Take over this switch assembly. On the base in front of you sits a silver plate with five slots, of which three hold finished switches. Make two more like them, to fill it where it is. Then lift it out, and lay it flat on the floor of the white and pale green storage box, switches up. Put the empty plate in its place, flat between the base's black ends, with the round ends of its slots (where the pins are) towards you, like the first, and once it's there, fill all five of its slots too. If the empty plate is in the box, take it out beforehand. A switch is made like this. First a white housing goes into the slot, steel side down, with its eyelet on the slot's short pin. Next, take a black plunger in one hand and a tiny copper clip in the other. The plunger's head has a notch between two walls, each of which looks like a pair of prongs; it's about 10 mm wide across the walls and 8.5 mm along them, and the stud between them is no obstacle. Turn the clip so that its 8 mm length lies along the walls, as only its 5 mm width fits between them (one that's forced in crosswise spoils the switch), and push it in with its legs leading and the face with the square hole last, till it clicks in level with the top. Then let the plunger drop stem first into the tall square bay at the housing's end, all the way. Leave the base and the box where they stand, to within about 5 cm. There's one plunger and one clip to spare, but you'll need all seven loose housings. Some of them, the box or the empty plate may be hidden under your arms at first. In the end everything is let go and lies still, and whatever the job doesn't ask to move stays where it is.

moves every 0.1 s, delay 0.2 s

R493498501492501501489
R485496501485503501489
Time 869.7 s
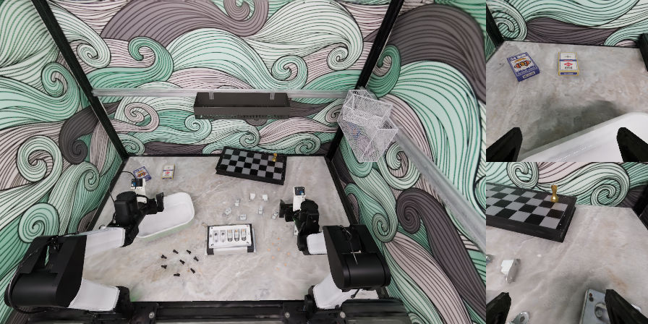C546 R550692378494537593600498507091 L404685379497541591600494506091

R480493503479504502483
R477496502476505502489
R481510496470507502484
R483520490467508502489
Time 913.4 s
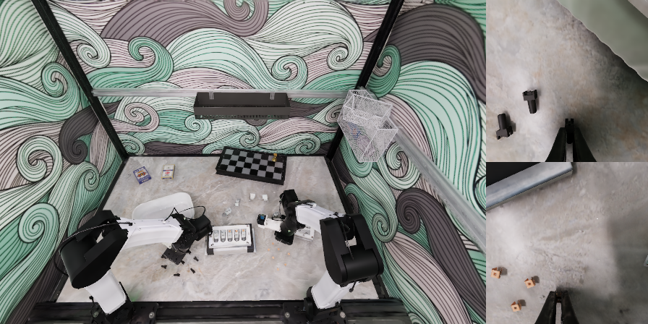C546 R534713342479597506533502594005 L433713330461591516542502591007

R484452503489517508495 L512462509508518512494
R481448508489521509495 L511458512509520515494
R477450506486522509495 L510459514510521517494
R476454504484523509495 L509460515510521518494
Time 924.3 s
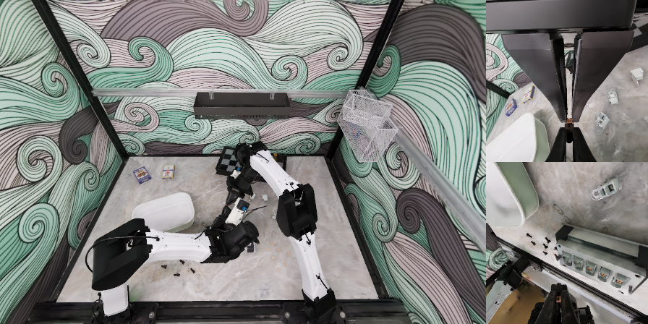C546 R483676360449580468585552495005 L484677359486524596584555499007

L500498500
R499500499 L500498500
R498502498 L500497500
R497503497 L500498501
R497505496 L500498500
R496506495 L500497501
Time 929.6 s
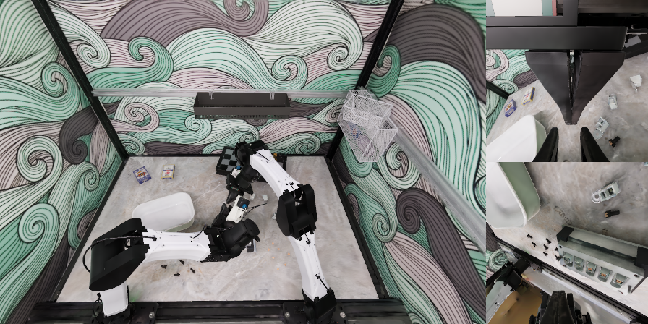C546 R483675361449580469585552496000 L485674359486523596585552500022

hold
R502501504505494502514 L494501486493501502500
R503502507509488504506 L488503472485502504500
R502502507510487504500 L489501472485502503500
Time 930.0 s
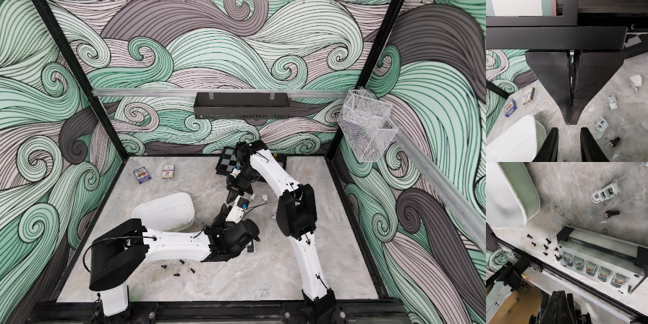C546 R483675361449580469585552497002 L484675359485524596585553500022

R502507508512483504500 L488491469484501494500
R504511508514481505500 L485487469483499487500
R505514508516478506506 L479486471481498484500
R505516509517476506506 L475486473480497482500
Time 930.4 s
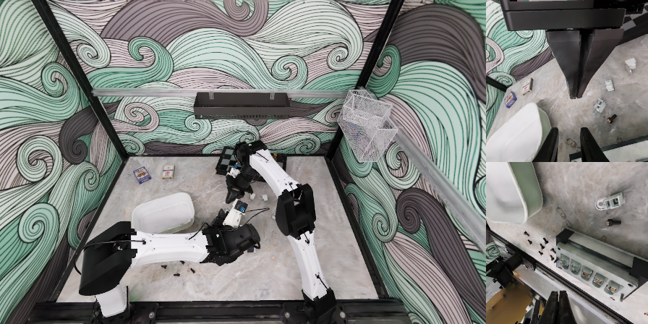C546 R482676362450581469582556513002 L482673351487537592586550492022

R505519509518476506505 L472492480479497482500
R504520509518475506500 L471497485478498482500
R505521508518475506500 L472503492477498482500
R504519509519475507500 L472508495477499483500
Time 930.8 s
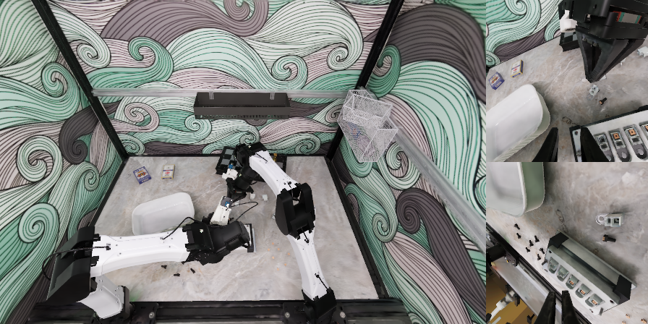C546 R483681363451582469572558538007 L475666345494553585595529488022

R504520508519475507506 L477512496476500483500
R504519508519475507506 L481513496476501483500
R503517509520475507506 L485512497477502481500
R503516509520475508500 L487512496477503480500
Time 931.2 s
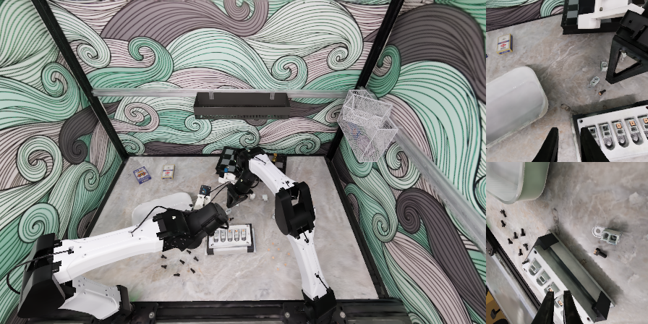C546 R484687363453583469557555561012 L465665346501568573599508491022

R503515509520475508500 L490511496477504480500
R502514509520475508500 L493509497478504479500
R502513508519475508505 L498506499479505478500
R503514507519475507505 L501502501481506476500
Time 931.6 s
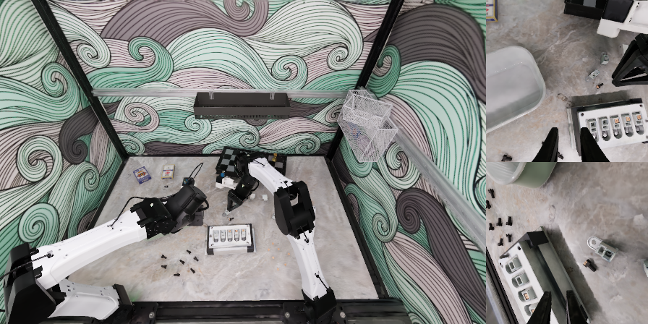C546 R485693363453583471537548579015 L457667349513579559599486497022

R503515505518475507500 L503495510487505475500
R504514504517476507500 L504489516492505476500
R503509504514481506500 L508487515497505481500
R502509504514481506500 L513488509500506487500
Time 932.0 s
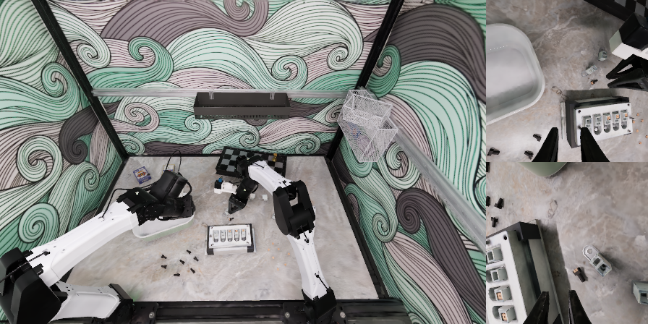C546 R485698363454584472512537592019 L452668354530583547593463506022

R503511504515480506500 L515491504501507492500
R503513504516478506500 L514493502502507494500
R503514505517477507500 L511494502502506496500
R502508506514483506500 L510495502502505496500
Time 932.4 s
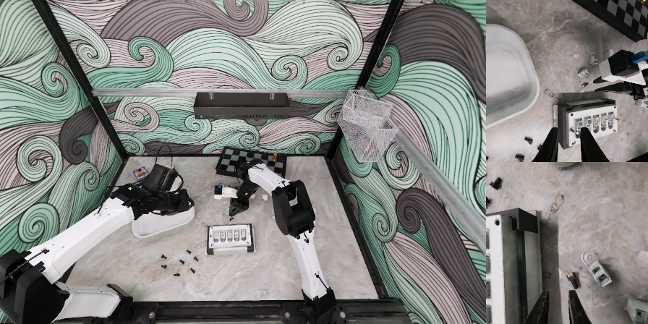C546 R486703363454584473492527596019 L453667355536581546590457505022

R501508505513483505500 L509495502502504497500
R501507505513484505500 L507496503502503497500
R502508505512484505500 L505497502501502498500
R502510503511485504500 L503498501
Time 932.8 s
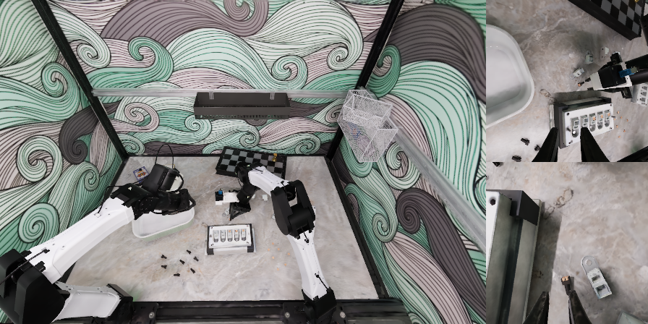C546 R486705363453585475478516596019 L454666356538580546589455503022

R502509504511485504500
R502510503511486504500
R502509503509487504500
R502506502507491503500
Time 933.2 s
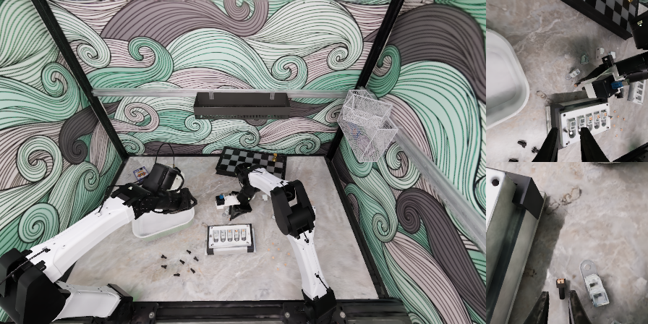C546 R486708364453585476464506593019 L455665356540579546589454501022

R502503503505495502500
R503503502502497501500
R502501502
R502500502
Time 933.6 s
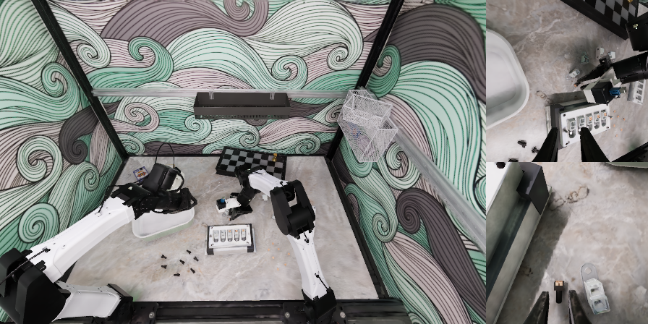C546 R486710364452585477458501591019 L455665356540579546589454501022

R502500502
R502500502
R501500502
hold
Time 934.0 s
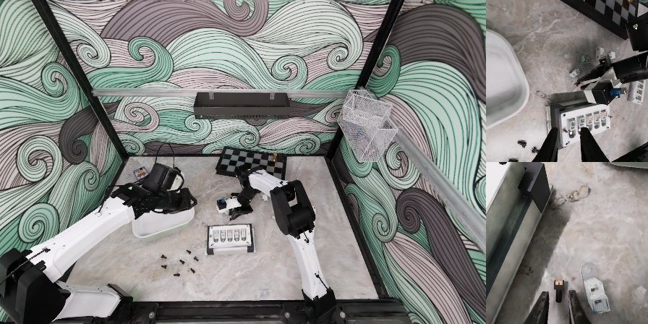C546 R487710364452585477457500590019 L455665356540579546589454501022

hold
hold
hold
hold
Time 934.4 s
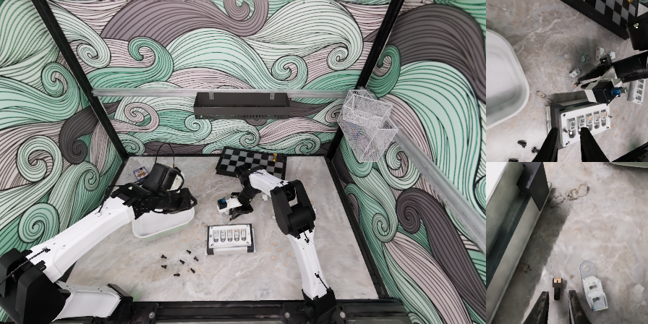C546 R487710364452585477457500590019 L455665356540579546589454501022

hold
R501503499499501499500
R501506499499502499500
R501505499
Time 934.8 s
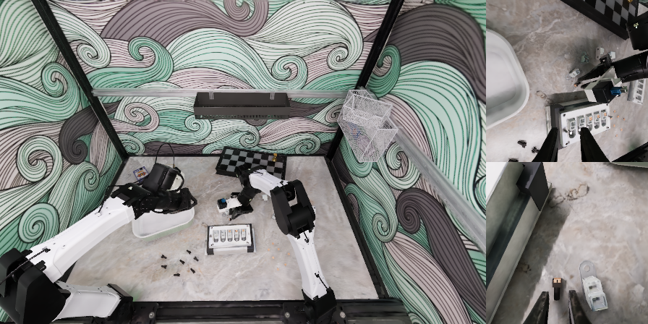C546 R487710364452585477457500590019 L455665356540579546589454501022

R501508499499503499500
R502511498498504499500
R502510498498504499500
R502508498498503499500
R501506499
R501505499
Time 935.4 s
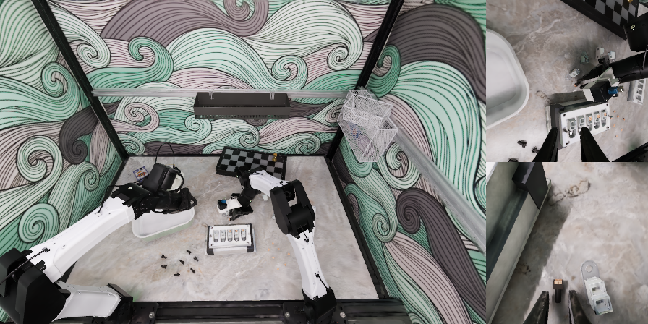C546 R487711364452585477458501591019 L455665356540579546589454501022

R501505499
R502505499
R502504499
R501503499
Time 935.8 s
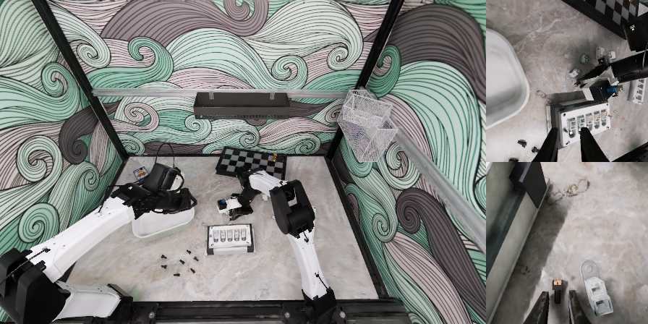C546 R487712364452585477459502591019 L455666356540579546589454501022

hold
hold
hold
hold
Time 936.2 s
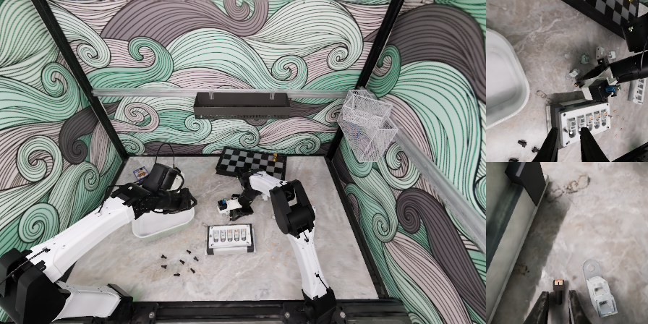C546 R487713364452585477460502592019 L455666356540579546589454501022

hold
R500500499500500500480 L502497501493501496500
R500500500500500500480 L504494502485501493500
R500500500500500500494 L506494505480502489500
L506499504476502488500
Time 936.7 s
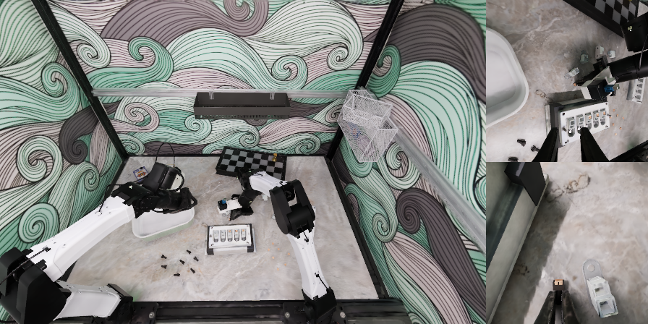C546 R487713364452584477460502592004 L456664357542580543588452503022

L509506498473503486500
L512508495472503485500
R500495500 L513510492473503484500
R500491500 L513510493474502485500
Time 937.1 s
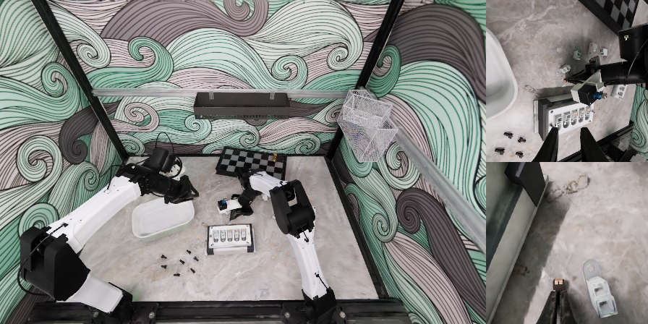C546 R487713364452584477460502592004 L457664362552581526581443515022

R499480499495504503497 L513510492475501485500
R497468498490508507497 L514510492476501485500
R494457498485512511497 L513511491476501486500
R491450498483514514497 L512511491476500487500
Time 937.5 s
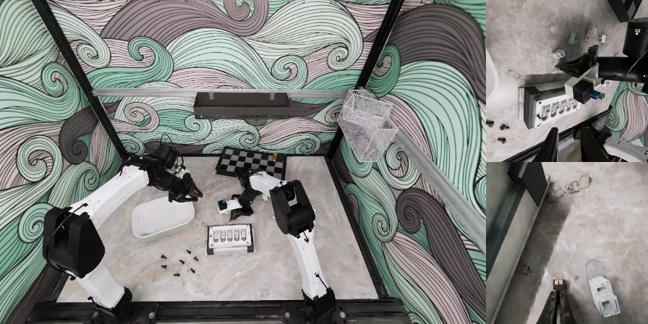C546 R488710364450583474464507593004 L461669363564576506572437530022

R487447494481515515497 L510512492477499488500
R484445491480515516497 L509513492478499489500
R481443490480516517497 L506508492483499491500
R480439491481516518497 L504503493489500494500
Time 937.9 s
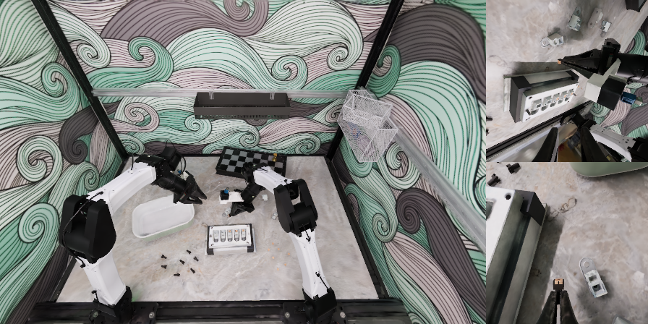C546 R486702363441574469475520595004 L463673363571570494566437542022

R477437491482516518497 L502498493493500496500
R476438489482516518497 L501497494495500497500
R481452491487512515497 L501499495495500497500
R478458492488511514497 L500499494495500498500
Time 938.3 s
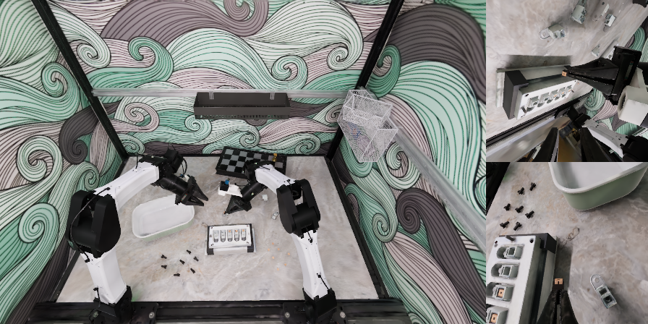C546 R481690360427559467490539592004 L464674363574567490563437545022

R477462495490510514497 L500500495496500498500
R476463494491509514497 L500501497497500499500
R478464495495506513497 L500502498
R479464498498505512497 L500502499
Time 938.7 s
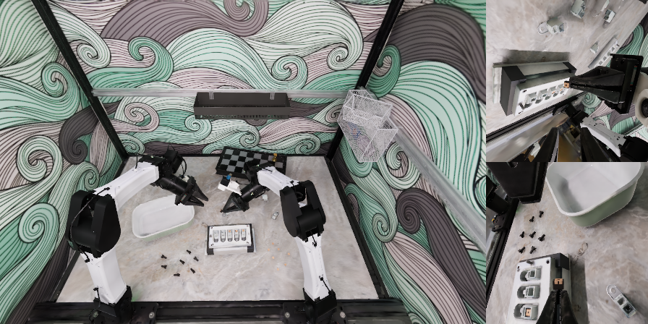C546 R478687358420551468497550587004 L465673362575565488562437547022

R480466500499504512497 L499502499
R481468500499504511497
R482469500499503511497
R483469500499503511497
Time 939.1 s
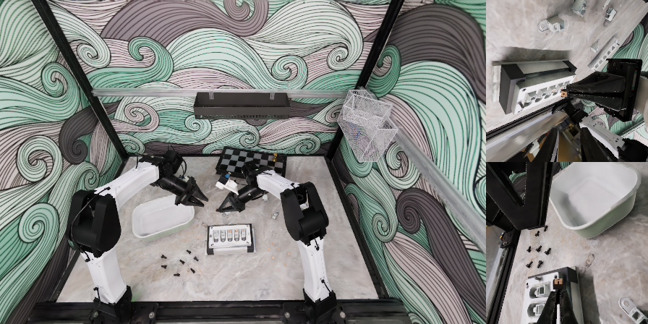C546 R474684358416546471501555583004 L465674361575565488562437548022

R483468499500502511497
R484468499501502510497
R486469499503500510497
R489470498504499509497
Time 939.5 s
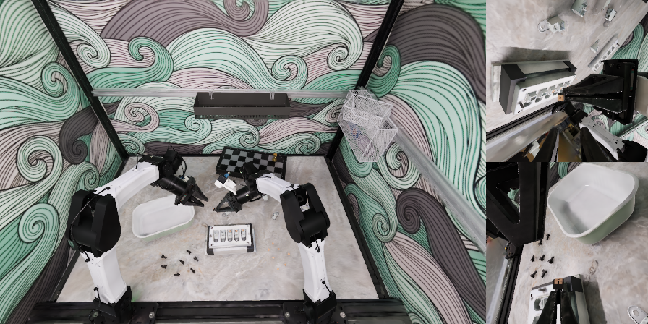C546 R472683358413542472504561579004 L465674361575565488562437548022

R491472498505498508497
R493473497505497507497
R493474496505497507497
R493474496505497507497
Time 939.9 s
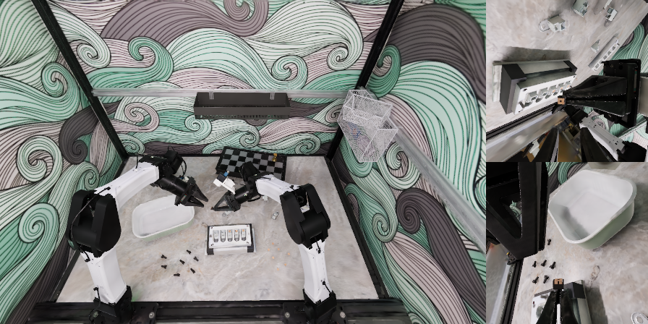C546 R470682358412540473505562578004 L464674361575565487562438548022

R494476497505497506497
R496483499504498505497
R498492501502499502497
R499498502
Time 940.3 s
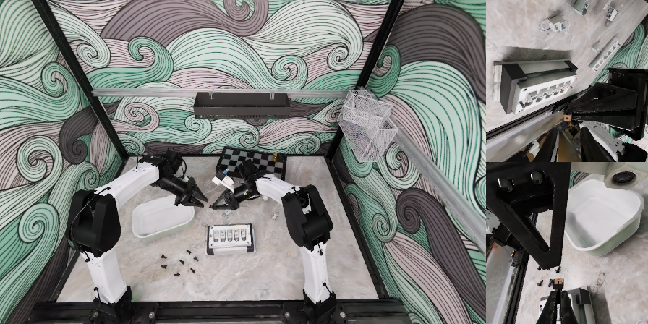C546 R469676357411536472499560580004 L464674361575565487562438548022

R499500502
hold
R500502501
R500502501
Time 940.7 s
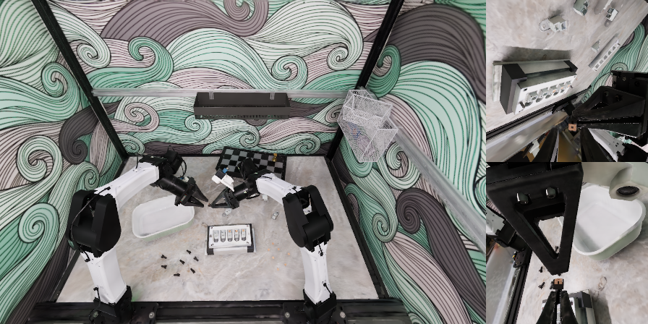C546 R469675357411535473498559581004 L464674361575565487562438548022

R500502500
R500504500
R501504500
R501504500
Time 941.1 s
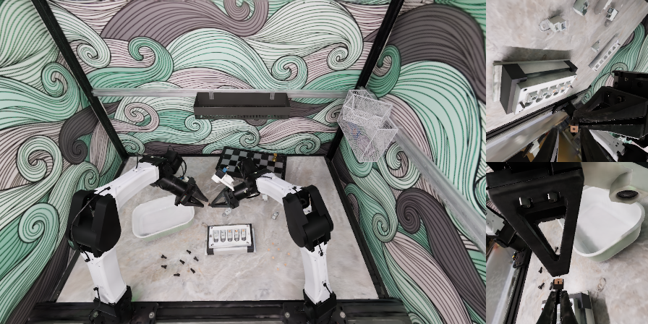C546 R469674357411535473498558581004 L464674361575565487562438548022

R501504500
R500503500
R500503501
R500503501 L502499500
R500503501 L504498500
R500503501 L505497499
R500503500 L506497499
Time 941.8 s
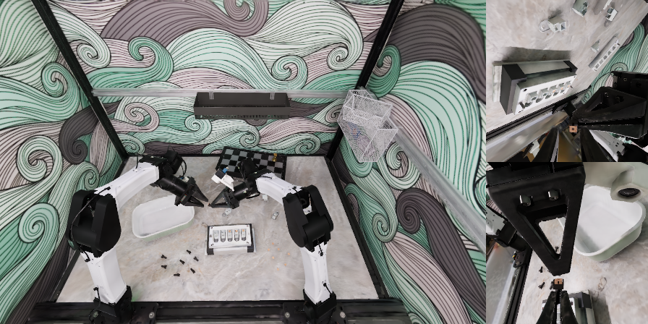C546 R469674357411535473498558581004 L465674361575565488562437548022

R500503500 L505497499
R500503500 L504497499
R500503500 L504497499
R500503501 L504497498
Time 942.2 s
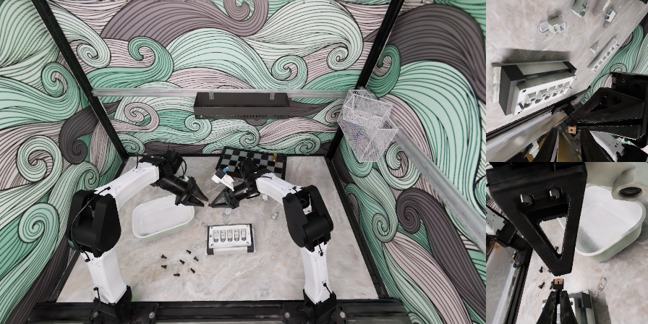C546 R469674357411535473498558581004 L465674362575565488561437548022

R500503500 L504497498
R500502500 L503497499
L502497500
L500497501
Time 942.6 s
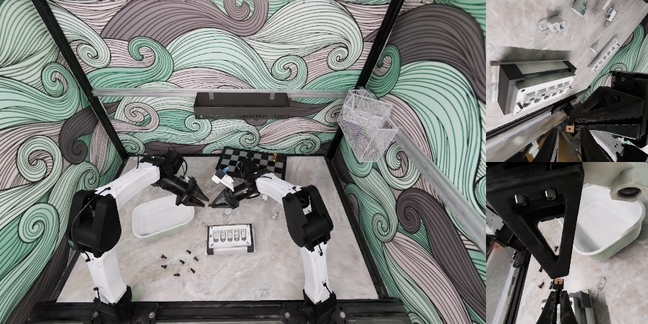C546 R469675357411536473499559581004 L466674361575565487562438548022

L500497501
L500497501
L500497501
L501497501
L500497501
L500497500
hold
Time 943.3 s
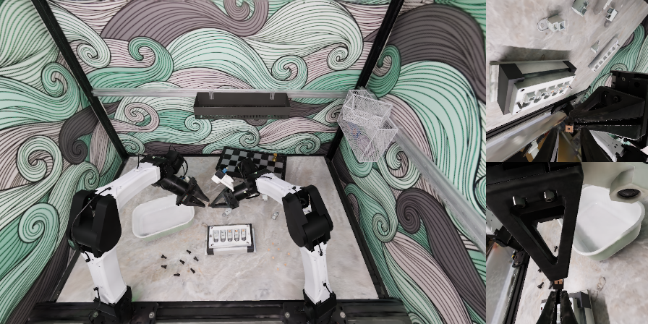C546 R469675357411536473499558581004 L466674361575565488562438548022

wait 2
L500499499
L500499498
L502500498
L503502497
L503504497
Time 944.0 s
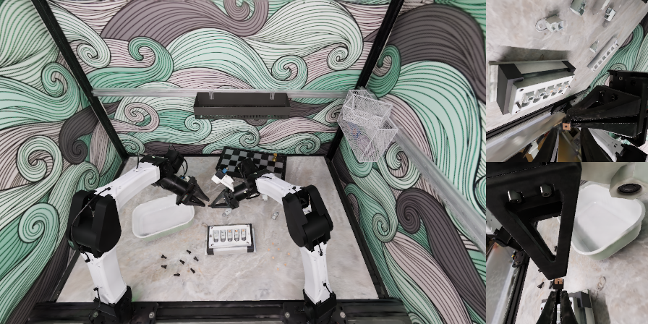C546 R469675357411536473499559581004 L466673361575565488561437548022

L503506498
L502508498
L503509497
L502509496
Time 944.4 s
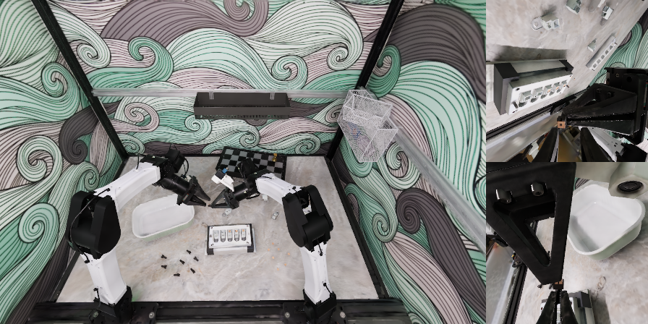C546 R469675357411536473499559581004 L467673361576565489561436547022

L501507497
L499506498
L499506498
L499506498
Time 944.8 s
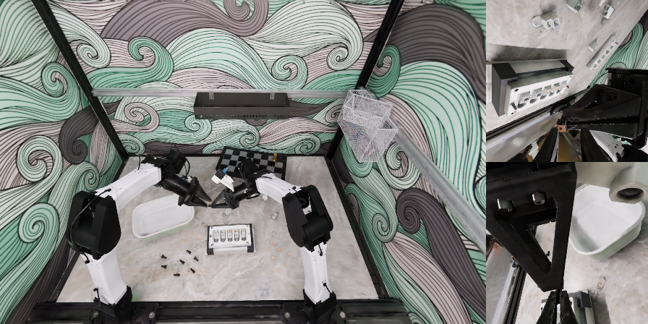C546 R469675357411536473499559581004 L468673361575565488561437547022

L499506498
L499505498
L499504499
L499502500
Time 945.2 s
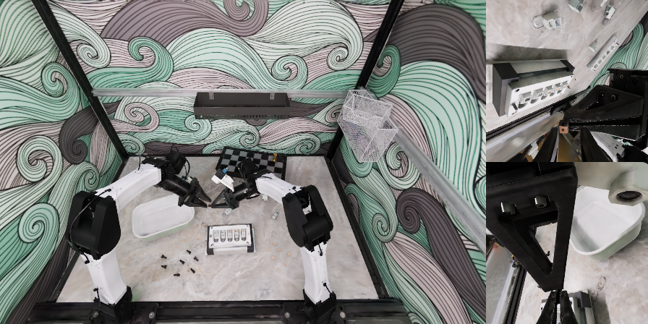C546 R469675357411536473499559581004 L468674360575565488561437548022

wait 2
L498502501
L497503501
L498504501
L499504501
L499503501
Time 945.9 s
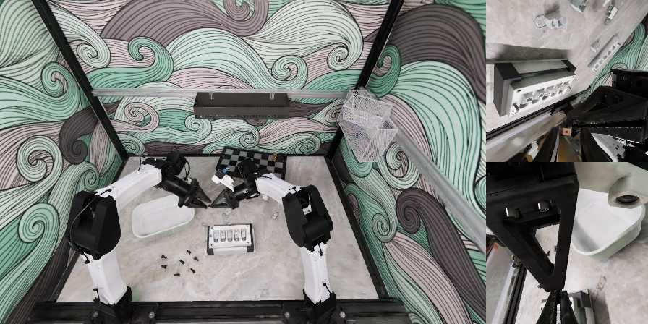C546 R469675357411536473499559581004 L468675360575565488562438548022

L499502501
L499502501
L499502501
L499502501
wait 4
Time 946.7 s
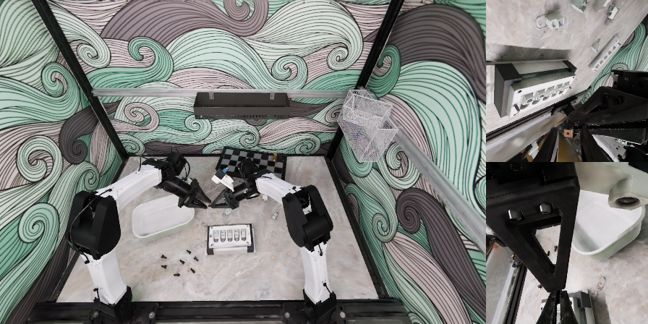C546 R469675357411536473499559581004 L468675360575565488562437548022

hold
L500501500499500500478
L500501500499500500478
L500501500499500500493
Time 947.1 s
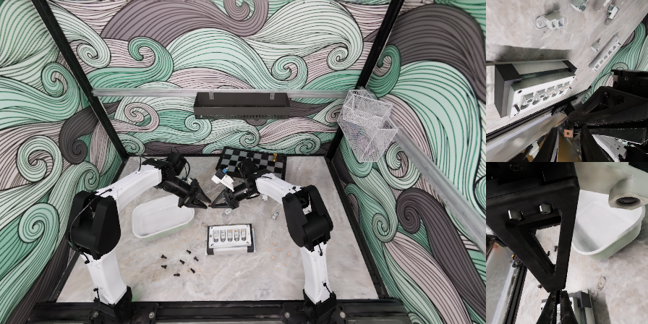C546 R469675357411536473499559581004 L467675360575565488562438548007

L501500500500500499494
L501500500500500499494
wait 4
R500501500
R500503500 L500500500
R500502500500500501516
R500502500500500501516
R500502500500500501512
